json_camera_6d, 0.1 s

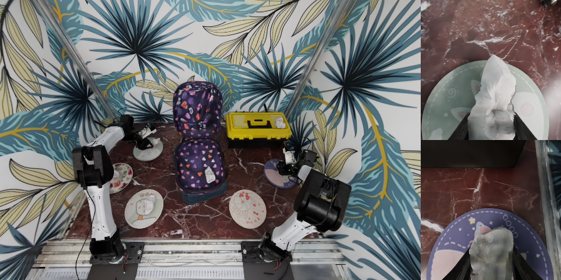R 397 145 865, -5 2 100, 100 -1 5, 44. L -368 26 942, 35 30 89, 69 56 -46, 45. Camera 799, 1 -62 -78
{"right": {"position": [0.397, 0.145, 0.865], "rotation": [-0.015, -1.000, 0.014, 0.999, -0.014, 0.048], "gripper": 0.044}, "left": {"position": [-0.368, 0.026, 0.942], "rotation": [0.637, -0.771, 0.010, 0.687, 0.562, -0.461], "gripper": 0.045}}

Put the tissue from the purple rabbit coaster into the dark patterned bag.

{"right": {"position": [0.397, 0.142, 0.865], "rotation": [-0.023, -1.000, 0.000, 0.998, -0.023, 0.051], "gripper": 0.038}, "left": {"position": [-0.368, 0.025, 0.942], "rotation": [0.639, -0.769, 0.009, 0.686, 0.565, -0.458], "gripper": 0.037}}
